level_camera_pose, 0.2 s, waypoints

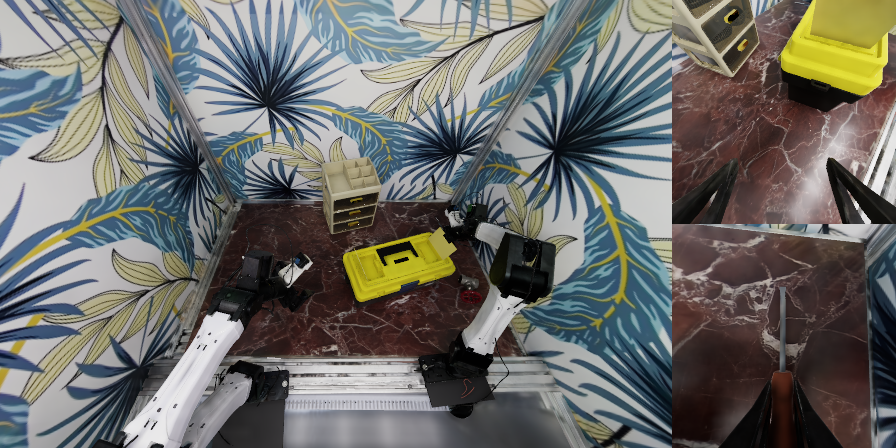R 500 753 547, -3 84 55, 99 -3 10, 21. L -93 622 263, 57 69 45, 63 -1 -78, 90. Camera 797, 1 78 62, 100 -2 0
R625688387497584555599497510021 L477656316557569545563499422090

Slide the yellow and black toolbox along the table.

R623693387493583555599501512000 L477656316557569545563499422089
